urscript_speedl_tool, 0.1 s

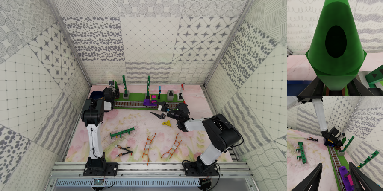R 70 682 463, -93 2 36, 32 -45 83, 66. L -251 781 737, 3 24 97, 100 0 -3, 44. Camera 878, 0 76 64, 100 0 0

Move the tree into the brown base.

speedl(in_tool([-0.063, -0.001, 0.016, -0.50, -0.30, 0.43]), a=5) # right
rq_move(70) # right
speedl(in_tool([0.000, 0.001, -0.041, 0.00, -0.05, -0.01]), a=5) # left
rq_move(71) # left
